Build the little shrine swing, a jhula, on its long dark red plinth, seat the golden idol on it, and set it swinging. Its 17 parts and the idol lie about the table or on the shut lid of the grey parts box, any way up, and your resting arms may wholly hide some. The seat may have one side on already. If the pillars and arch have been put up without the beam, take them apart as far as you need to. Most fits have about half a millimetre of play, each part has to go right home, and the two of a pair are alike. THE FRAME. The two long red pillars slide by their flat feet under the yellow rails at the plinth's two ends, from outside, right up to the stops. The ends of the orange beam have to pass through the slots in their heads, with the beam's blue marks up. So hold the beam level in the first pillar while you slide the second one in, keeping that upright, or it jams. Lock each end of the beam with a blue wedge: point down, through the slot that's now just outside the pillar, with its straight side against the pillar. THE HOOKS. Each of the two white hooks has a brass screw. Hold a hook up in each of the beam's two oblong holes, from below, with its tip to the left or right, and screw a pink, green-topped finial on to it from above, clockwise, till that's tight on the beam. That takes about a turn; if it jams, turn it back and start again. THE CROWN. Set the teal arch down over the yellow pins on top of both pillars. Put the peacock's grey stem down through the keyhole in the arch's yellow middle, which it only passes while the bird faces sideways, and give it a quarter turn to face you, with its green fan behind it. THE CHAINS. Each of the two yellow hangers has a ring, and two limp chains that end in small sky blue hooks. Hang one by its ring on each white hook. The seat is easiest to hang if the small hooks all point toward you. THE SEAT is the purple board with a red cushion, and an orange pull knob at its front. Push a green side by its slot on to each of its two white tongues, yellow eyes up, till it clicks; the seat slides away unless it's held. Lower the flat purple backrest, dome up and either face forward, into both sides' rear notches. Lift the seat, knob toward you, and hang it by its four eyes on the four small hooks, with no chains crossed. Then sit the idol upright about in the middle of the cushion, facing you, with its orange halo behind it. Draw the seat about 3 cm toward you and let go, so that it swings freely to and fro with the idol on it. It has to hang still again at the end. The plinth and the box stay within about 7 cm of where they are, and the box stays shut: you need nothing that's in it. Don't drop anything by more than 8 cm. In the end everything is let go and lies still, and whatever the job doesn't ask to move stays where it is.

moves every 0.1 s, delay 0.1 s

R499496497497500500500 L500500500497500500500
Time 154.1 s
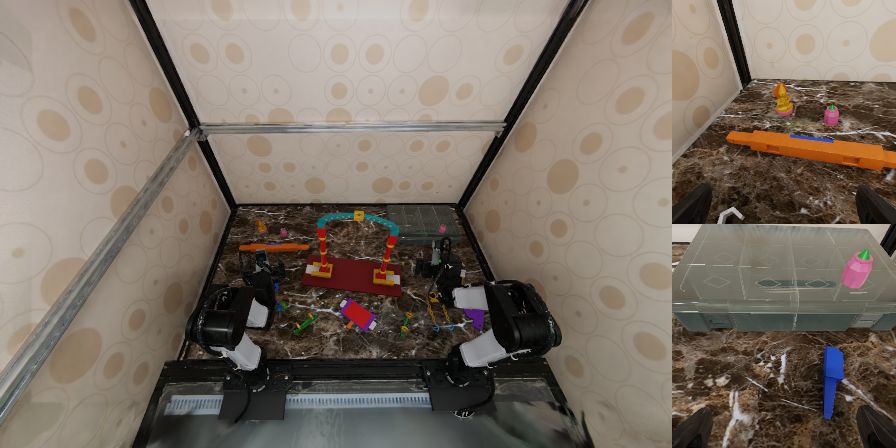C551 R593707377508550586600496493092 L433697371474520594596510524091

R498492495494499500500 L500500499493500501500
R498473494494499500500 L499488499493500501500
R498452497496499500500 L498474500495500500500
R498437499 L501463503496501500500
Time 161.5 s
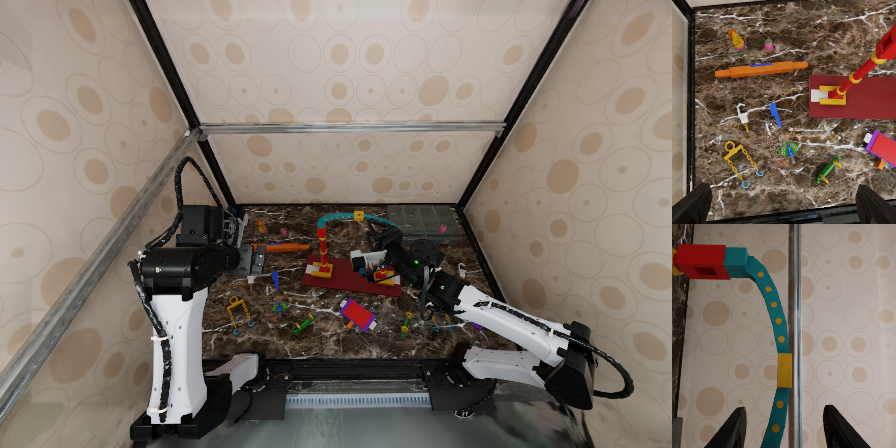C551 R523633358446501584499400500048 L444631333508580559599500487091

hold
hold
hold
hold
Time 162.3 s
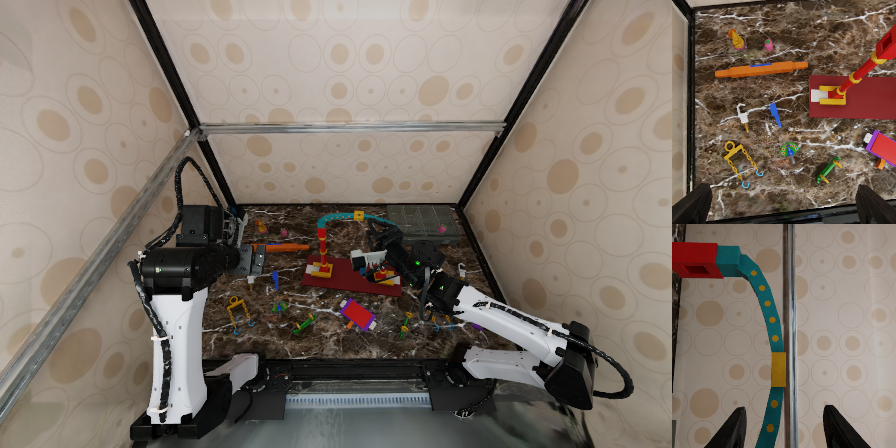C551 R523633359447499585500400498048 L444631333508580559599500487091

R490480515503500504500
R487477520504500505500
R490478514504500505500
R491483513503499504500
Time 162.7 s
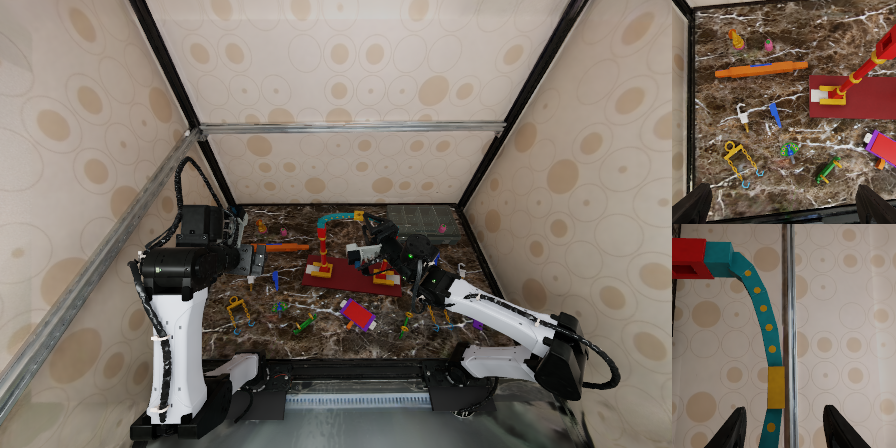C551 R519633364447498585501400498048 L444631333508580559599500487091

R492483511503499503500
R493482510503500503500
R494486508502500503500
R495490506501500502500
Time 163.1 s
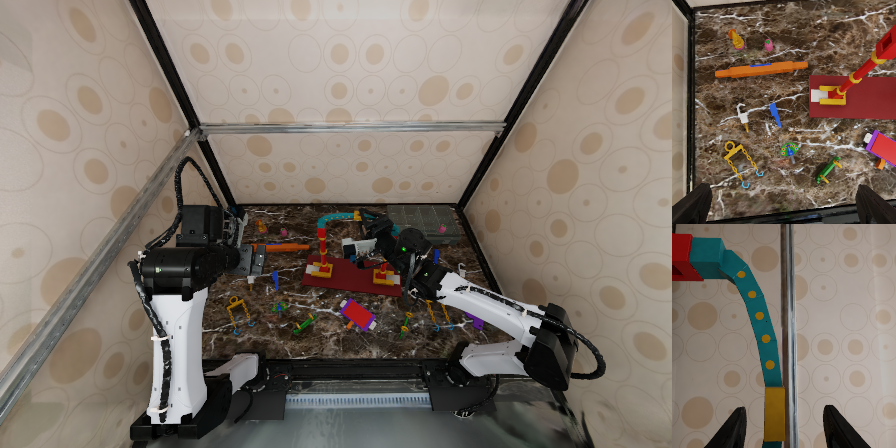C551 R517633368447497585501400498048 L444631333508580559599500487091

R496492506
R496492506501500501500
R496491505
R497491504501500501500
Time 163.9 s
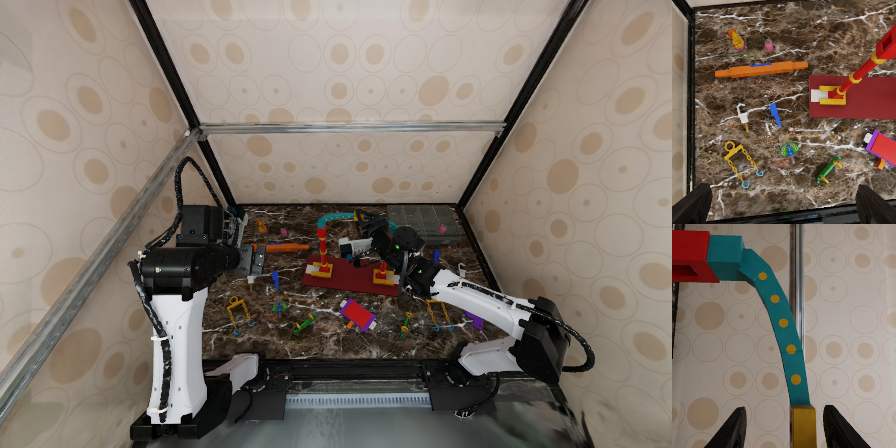C551 R516636370447500585499400500048 L444631333508580559599500487091

R499486501
R499486501
R499486501
R499488501
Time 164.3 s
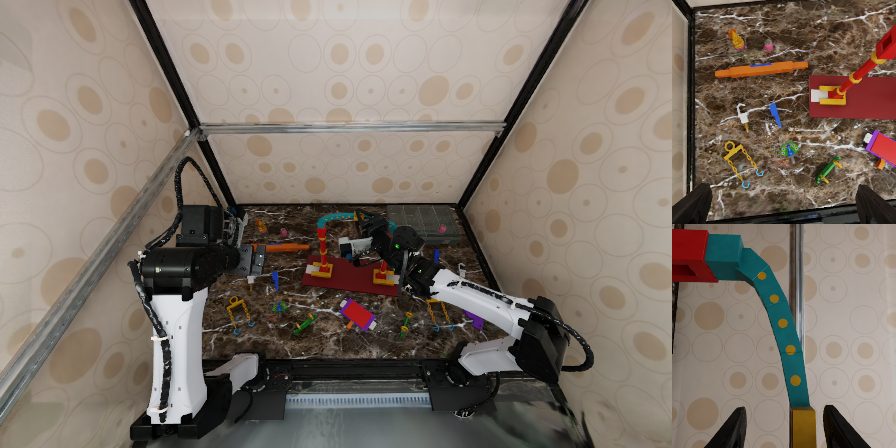C551 R516635370447499585500400499048 L444631333508580559599500487091

R499493500
hold
hold
hold
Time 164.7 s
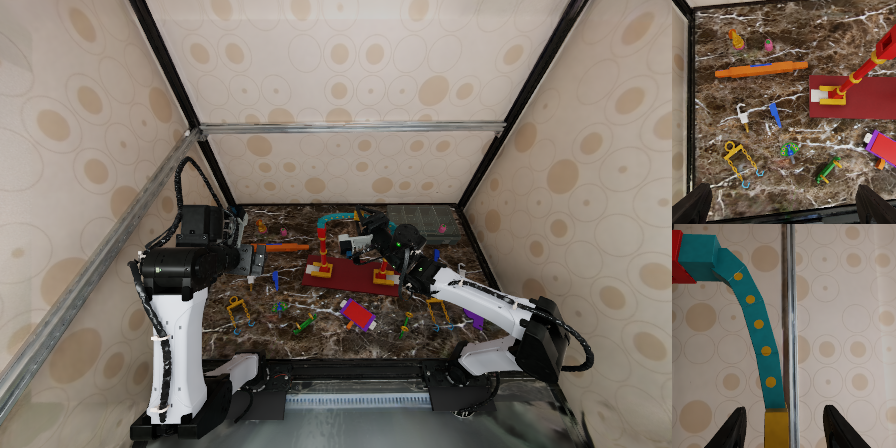C551 R516633371447497585501400498048 L444631333508580559599500487091

hold
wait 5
R500501500499500499460
R501501500500500499460
R501501500500500499473
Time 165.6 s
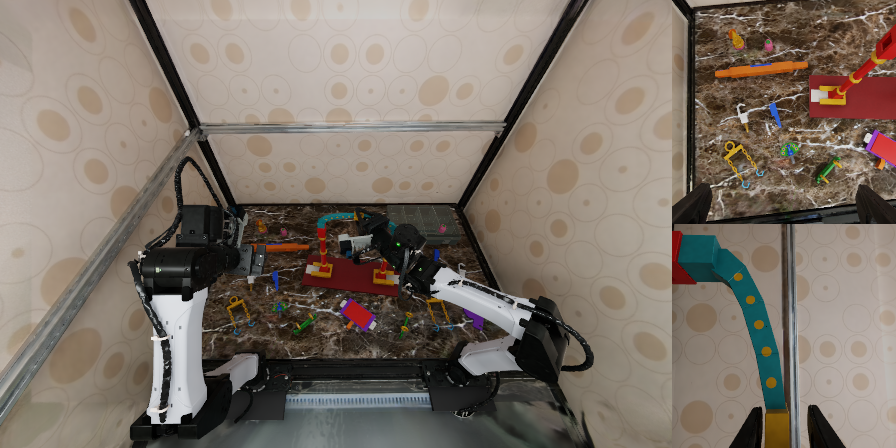C551 R516632371447497585502400498013 L444631333508580559599500487091

R500503500499500499488
R500503500500500499488
R500502500500500499488
R500502500
R500502499
R500502500
R500502500
R501502500
R500502500
R500502500
R500502500
R500502500
R500502500
R500502500
R500502500
R500502500
R500502500
R500502500
R500502500
R500502500
R500502500
hold
R500502500
R500502500
R500502500
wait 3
R500502500498500499490
R500502500498500498490
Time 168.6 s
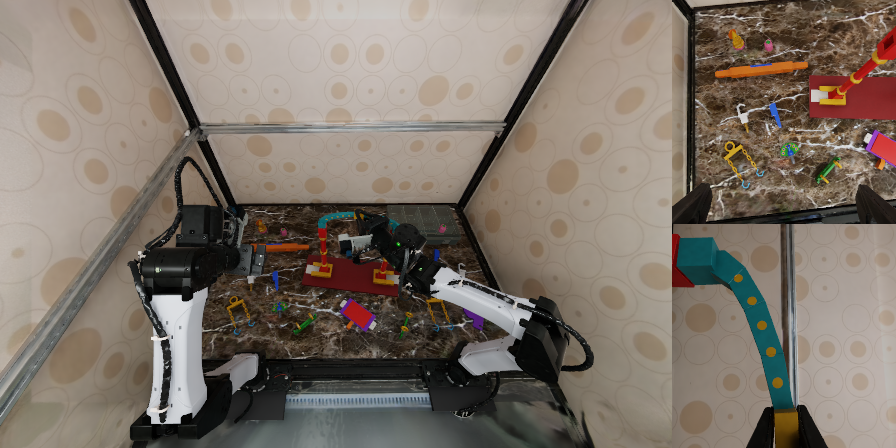C551 R516632371447497585501400498013 L444631333508580559599500487091

R500499500498500498490
R500496500497500498490
R500495500497500498490
R500493499498500498490
R501491499
R501489499
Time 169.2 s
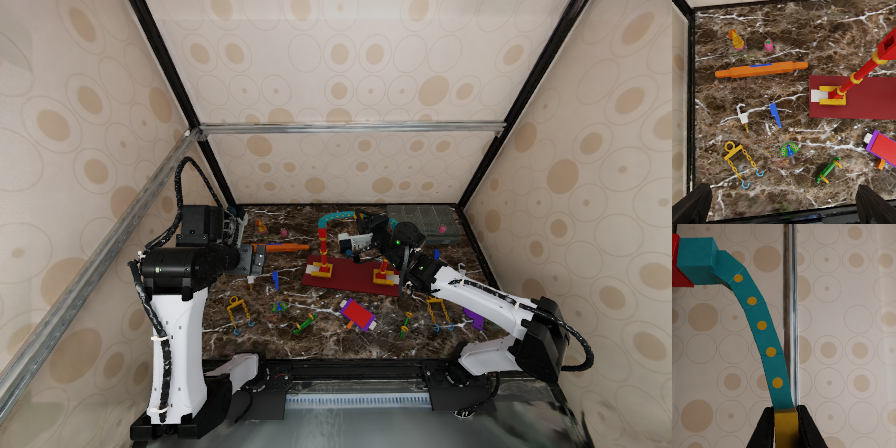C551 R516632371447499585500400499013 L444631333508580559599500487091

R501487499
R501484499
R501482499
R501480498
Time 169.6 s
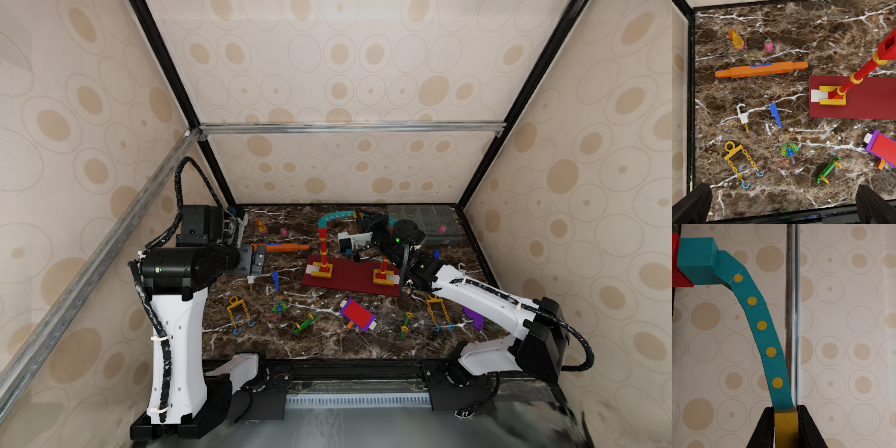C551 R515631371447502585498400501013 L444631333508580559599500487091

R501479498
R502479498502500503490
R502479498503500503490
R502479498504500504490
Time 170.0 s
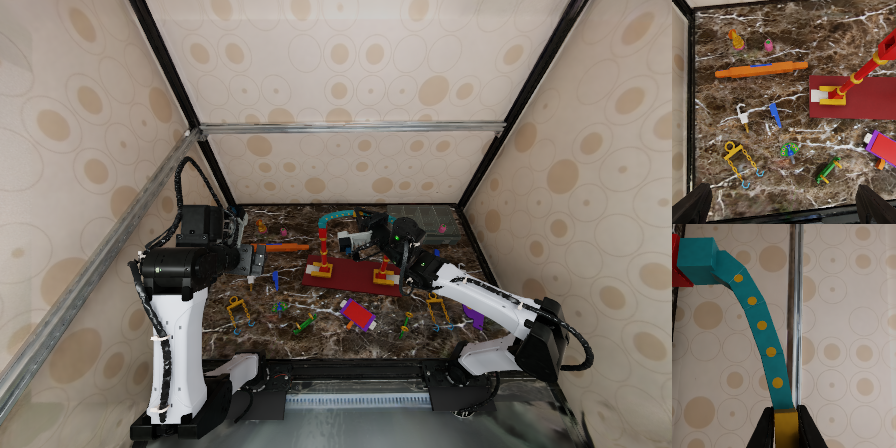C551 R515631371447503585497400502013 L444631333508580559599500487091

R502478498504500504490
R502478497504500504490
R502478497504500504490
R502478497504500504490
R502478498504500504490
R502478498504500504490
R502478498504500504490
R502478497504500504490
R502478497504500504490
R503476498503500504490
R504474498502501503490
R497476505498504502490
R491478512495507501490
R481478522493511501490
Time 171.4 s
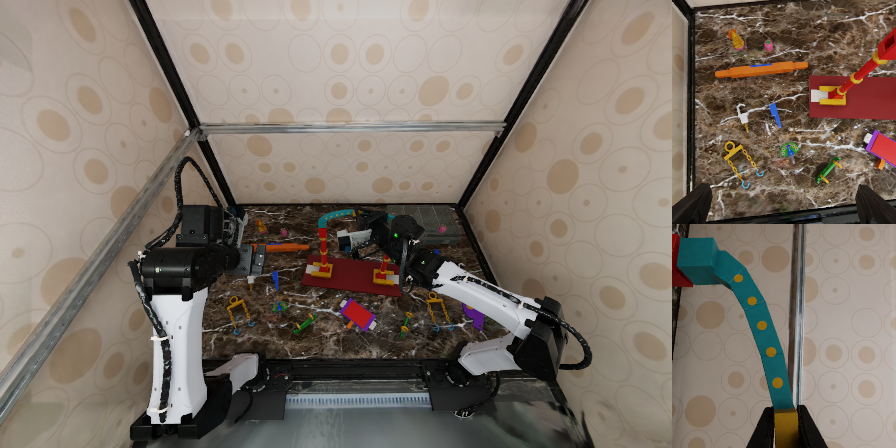C551 R514630373448508585494400505013 L444631333508580559599500487091

R475478528491515502490
R469481534492518503490
R462485533493519505490
R457490526494515508490
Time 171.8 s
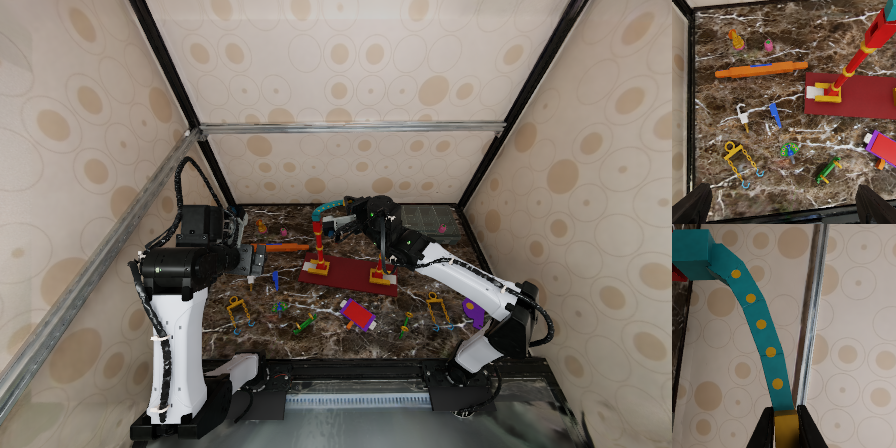C551 R506627381462521590485402516013 L444631333508580559599500487091

R454494522494512510490
R469494525491505517490
R482495530488499523490
R512488528484493530490
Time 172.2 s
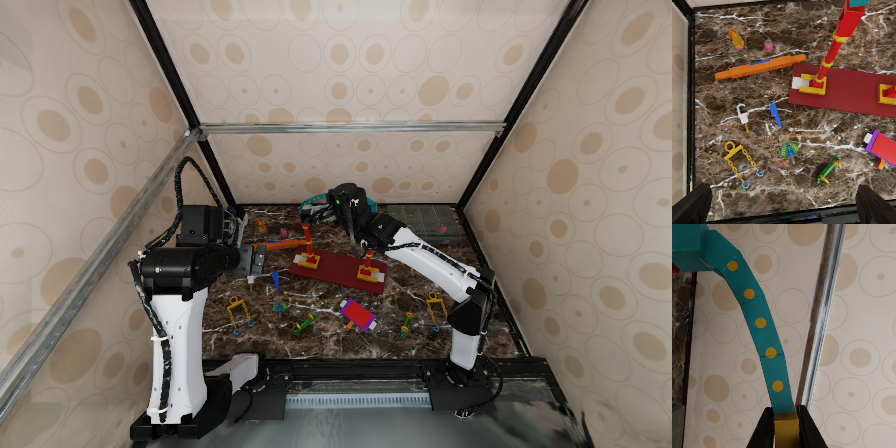C551 R498628388470530590488405528013 L444631333508580559599500487091

R535480527482489536490
R548475523481489540490
R562467515481491538490
R575459505480493537490
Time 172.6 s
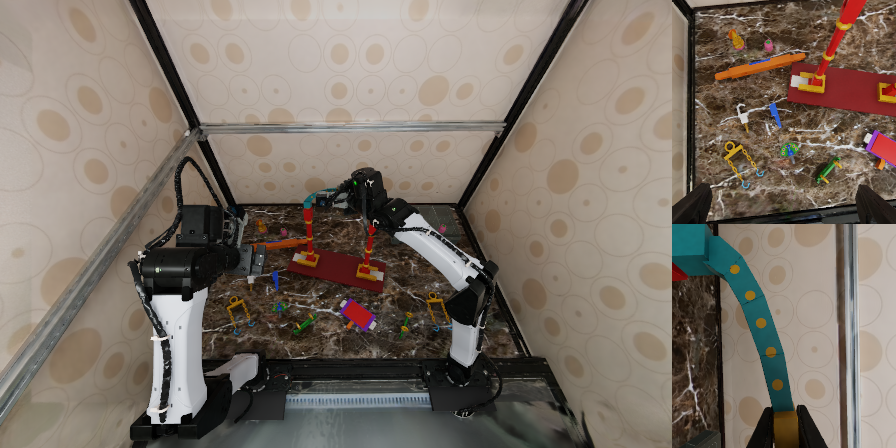C551 R508633398450540577509414550014 L444631333508580559599500487091

R588453498479497537490
R597444489479501538490
R598434480481503540490
R585435480484507539490
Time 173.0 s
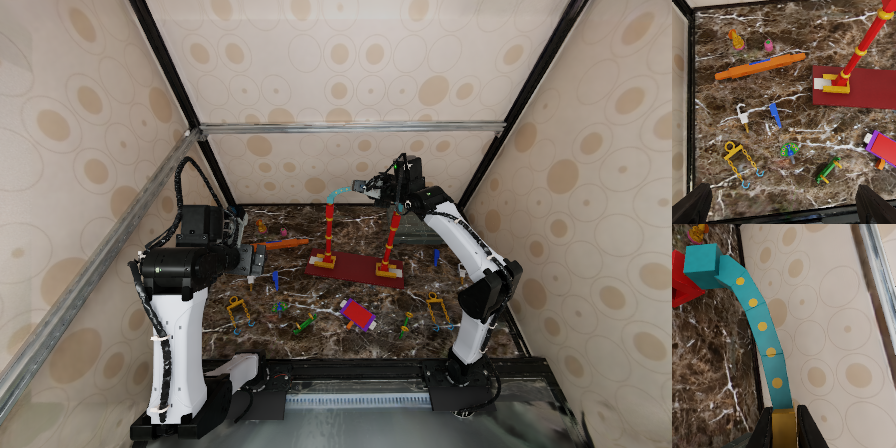C551 R537637402444549567523432569015 L444631333508580559599500487091

R568437480488508539490
R538464494491507533490
R516492508492504528490
R504516512489503523490
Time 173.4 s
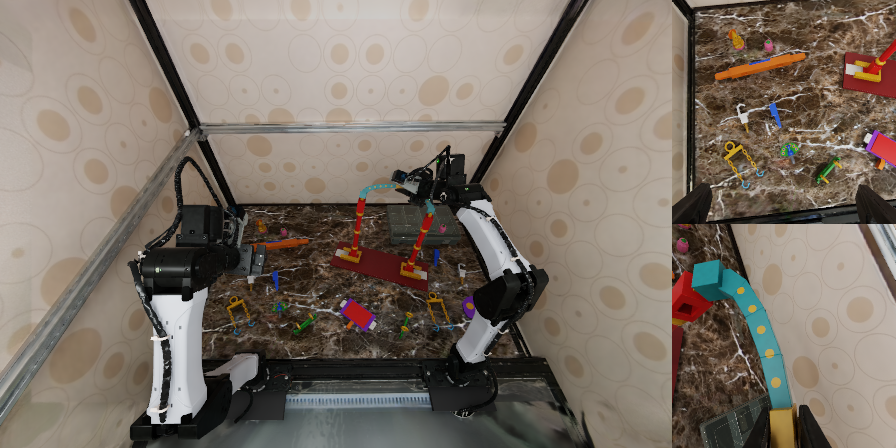C551 R554637404444546569536439570016 L444631333508580559599500487091

R505540514483504519490
R509566512477506515490
R512591510470507511490
R516615505463508508490
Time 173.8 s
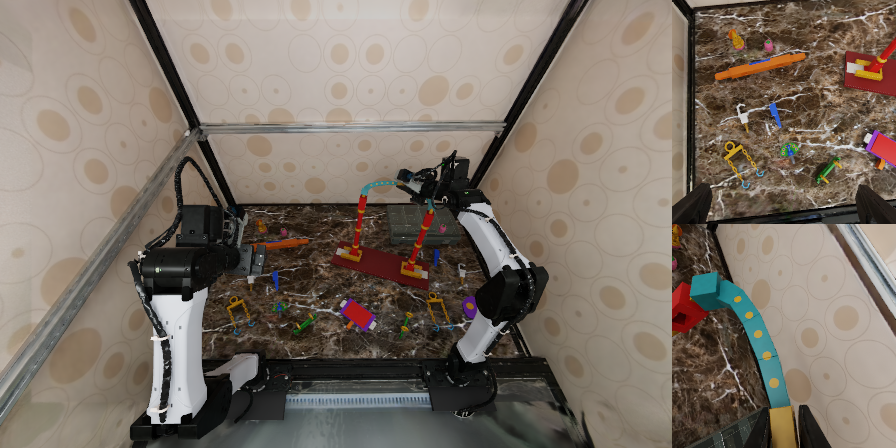C551 R555637408438536570538436567016 L444631333508580559599500487091

R519638500455510505490
R523661493448512502490
R526676489444513500487
R527681475444510495487
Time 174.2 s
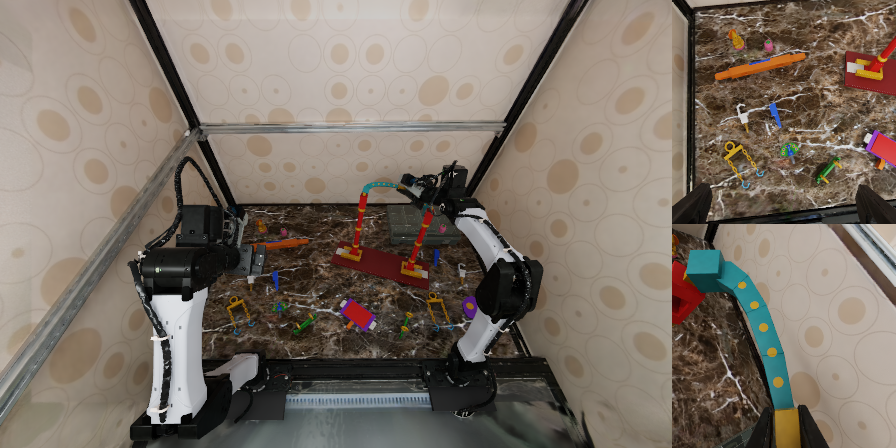C551 R556651411435536567545448572014 L444631333508580559599500487091

R533680467447509491487
R527619468466506494490
R518563476485503497490
R511537487494502499490
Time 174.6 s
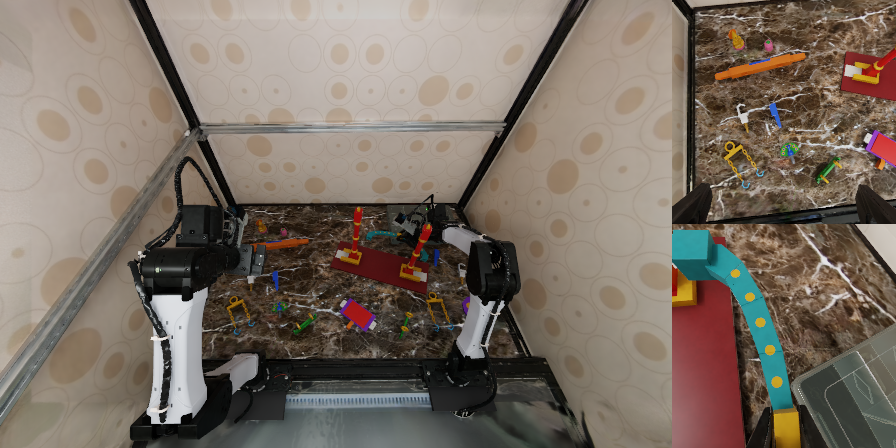C551 R566706398444573540549490587014 L444631333508580559599500487091

R507536490495501500490
R504523500498501500490
R502509506502501500490
R501499509504501500490
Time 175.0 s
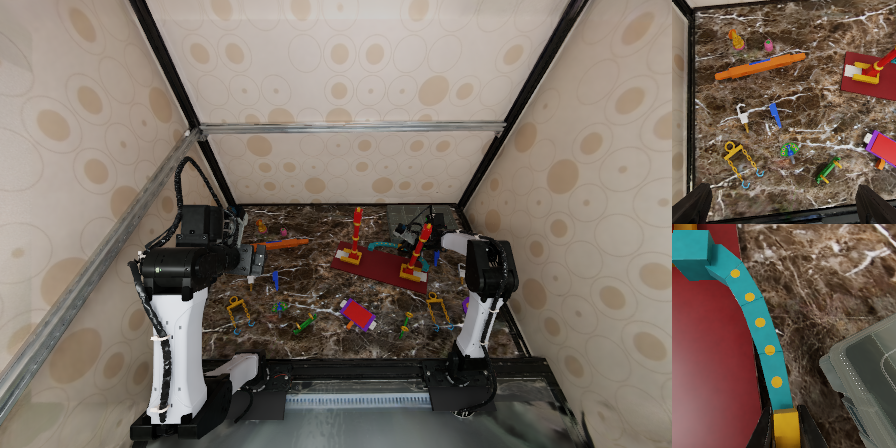C551 R568715394445575536549494587014 L444631333508580559599500487091

R501497507503501500490
R501498504
R501499502
R501499503
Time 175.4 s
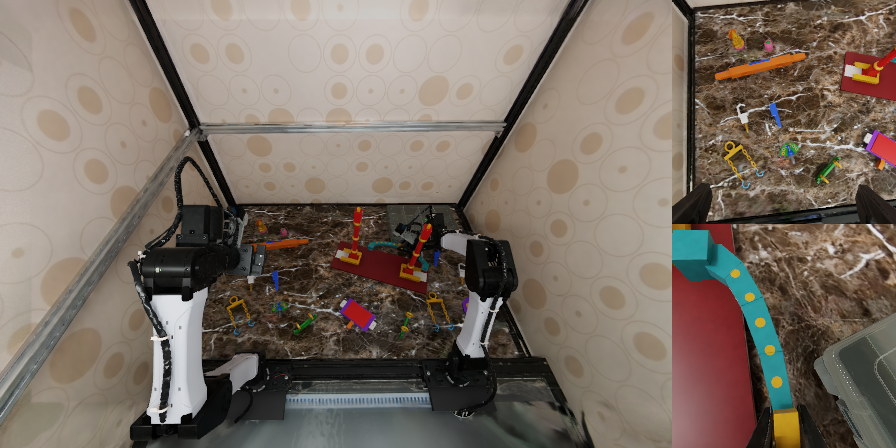C551 R568715395445575537549493587013 L444631333508580559599500487091

R501498503
R501498503
R501498503
R501498503
R501498503
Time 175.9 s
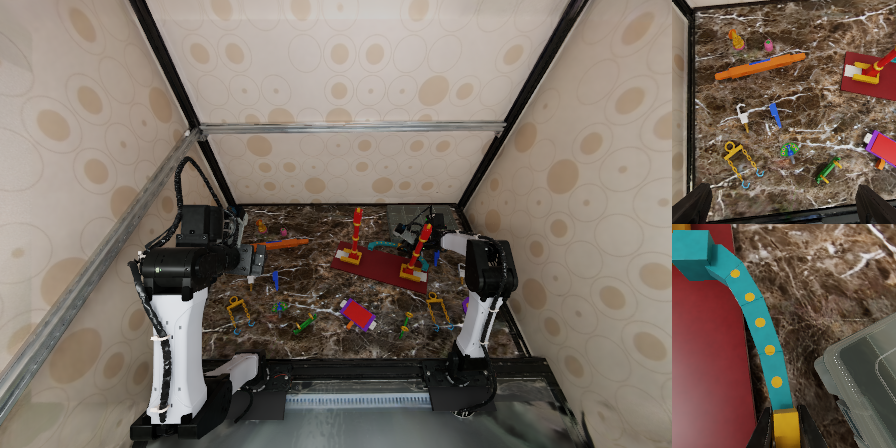C551 R568715395445575538549492587013 L444631333508580559599500487091

R501499502
R500499502
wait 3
R502501502500502500490
R503503504501503499490
R505505504501504499490
R505508502500505499490
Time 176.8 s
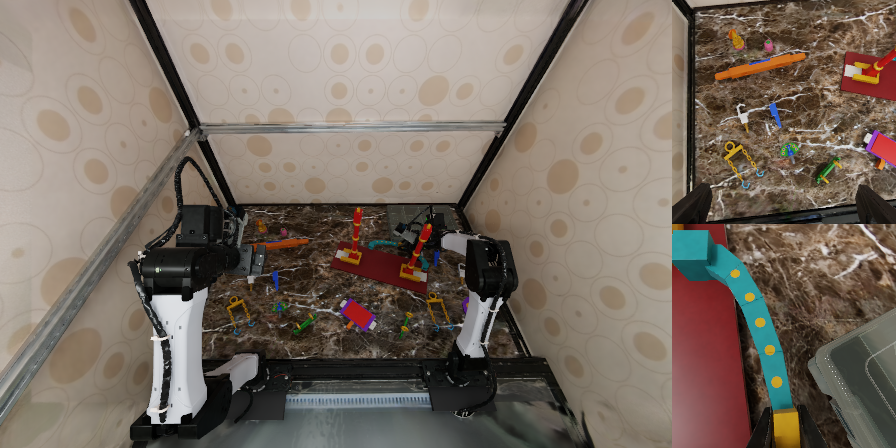C551 R569715397447574541551489585013 L444631333508580559599500487091

R505511499499505499490
R504513497499504499490
R503512497499503499490
R503512497499503499490
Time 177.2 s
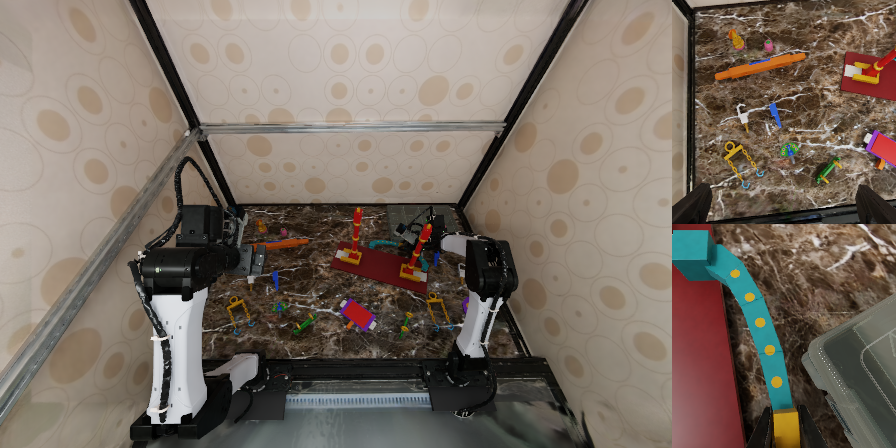C551 R570717397449575543554489584013 L444631333508580559599500487091

R502512497499503499490
R502513496498503500490
R501514496
R500500500500500500490
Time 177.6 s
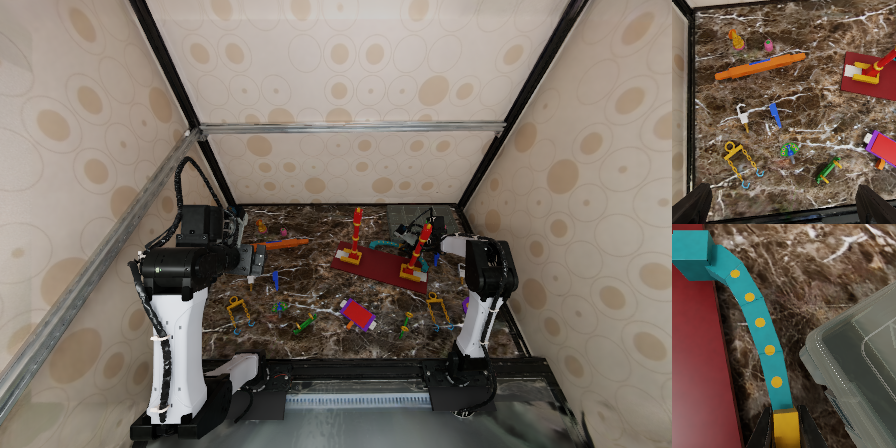C551 R571718397450575544556489582013 L444631333508580559599500487091

R500500500500500500490
hold
hold
R499501500500500500514
R499501500500499500512
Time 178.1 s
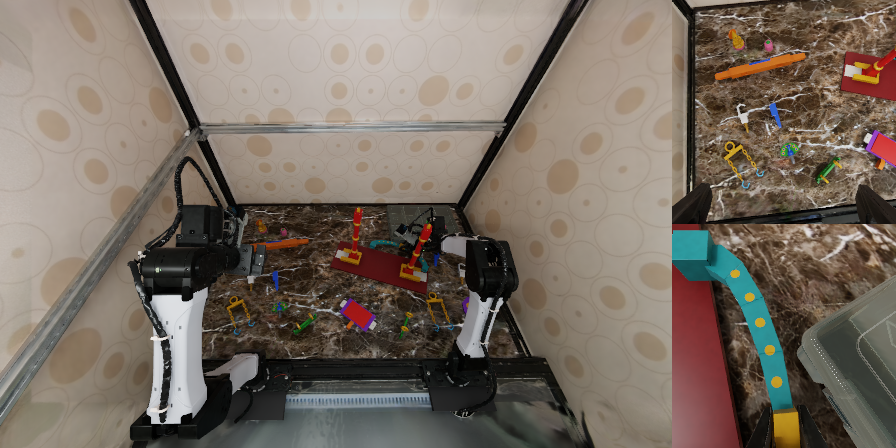C551 R571718397450575544556489582019 L444631333508580559599500487091

R499501500500499500510
R500501499
R500493498
R500486496
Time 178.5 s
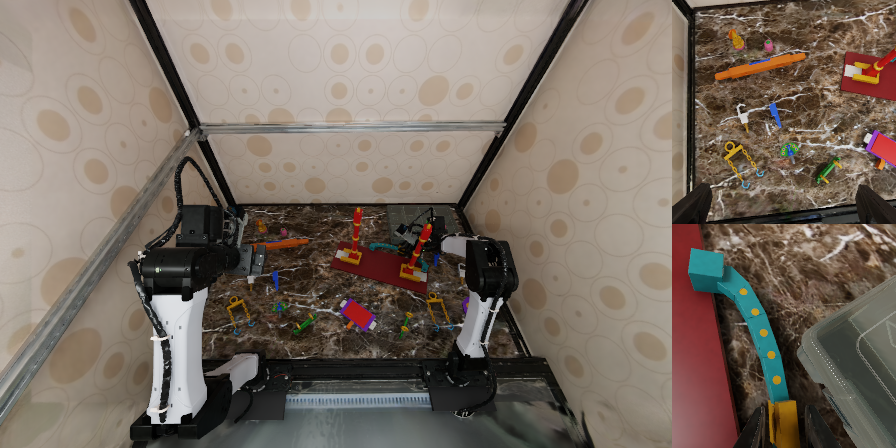C551 R571718397450575544556489582024 L444631333508580559599500487091

R502484492
R504481490
R510471486501499500500
R515466480
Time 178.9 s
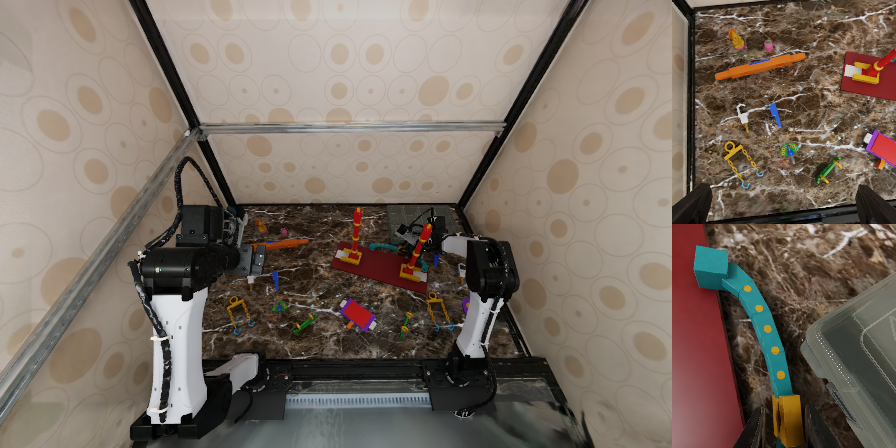C551 R572716396451575543557490582024 L444631333508580559599500487091

R514472480
R510481483
R505490485498497502500
R502494486497497502500
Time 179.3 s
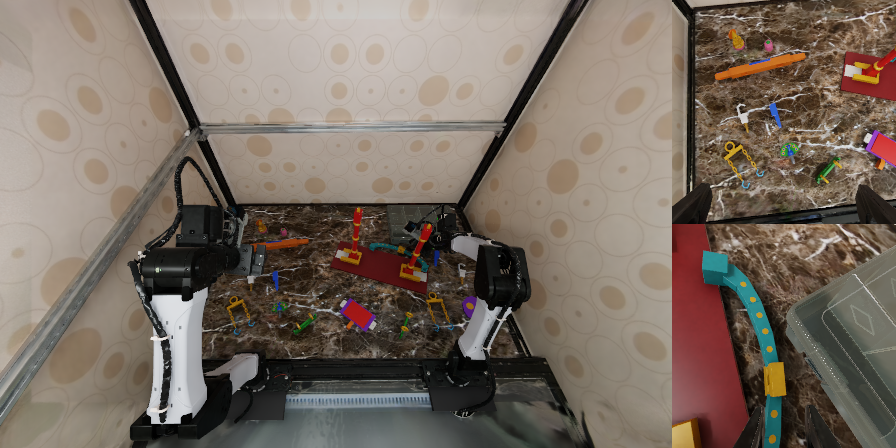C551 R578710393453576545557488581024 L444631333508580559599500487091

R500493490499498502500
R499491494
R497490495501498502500
R497490495501498502500
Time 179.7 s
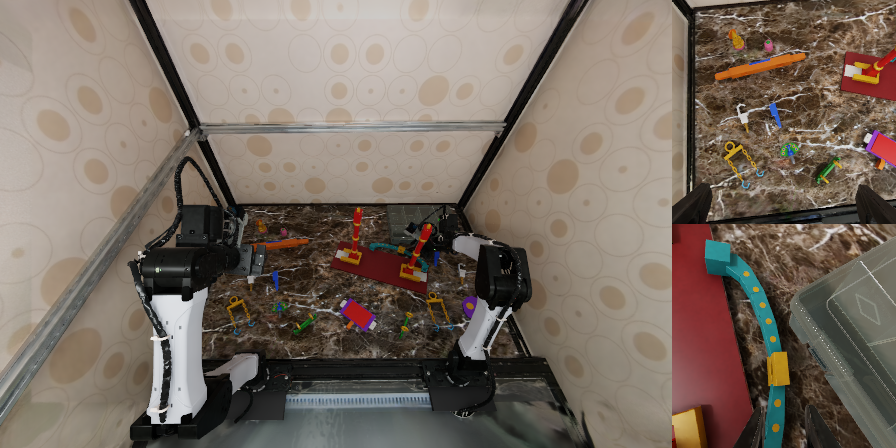C551 R578710392452576544557489581024 L444631333508580559599500487091

R497490495501498502500
R497490495501498502500
R497490495501498502500
R498490495
R498492496
R499497497
R499502497
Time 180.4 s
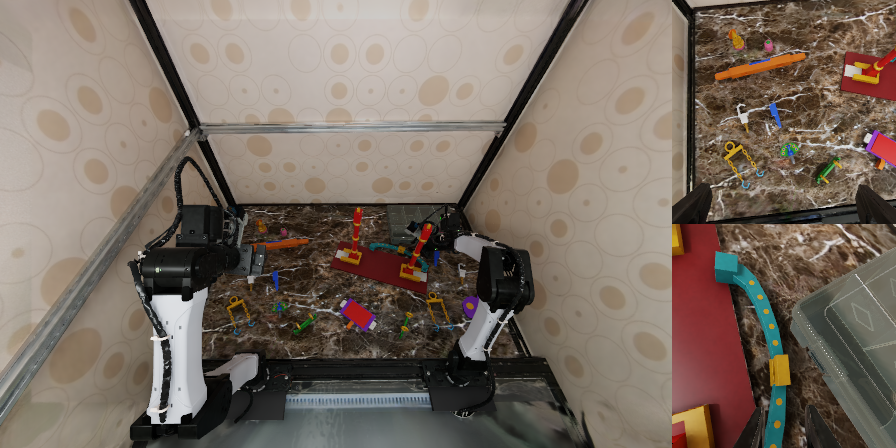C551 R578707392451575545556488582024 L444631333508580559599500487091

R500504498
R500503499
hold
hold
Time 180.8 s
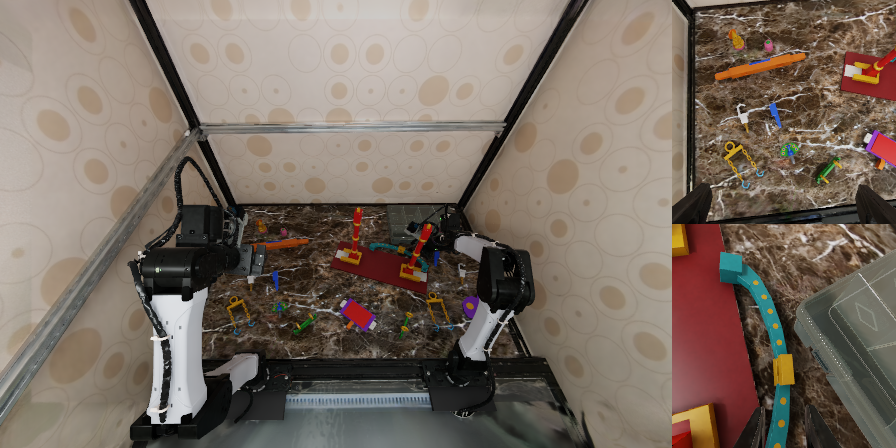C551 R578708391450575544556489582024 L444631334508580559599500488091

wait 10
L499510512498492500500
L498520524495484499500
L506537536491475498478
L513548543488468497478
L523557543489464499466
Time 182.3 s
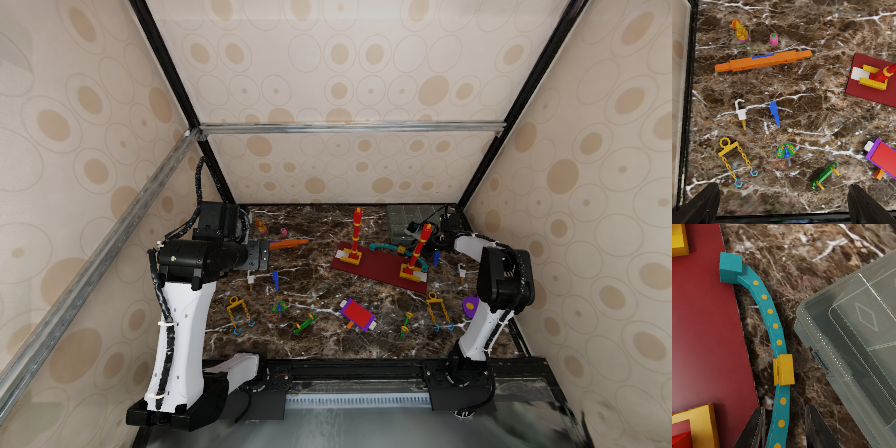C551 R578708391450575544556489582024 L447640340502585552600498501070

L527558539492461502477
L532557529499462506467
L533553522505462508478
L535552513510465510470
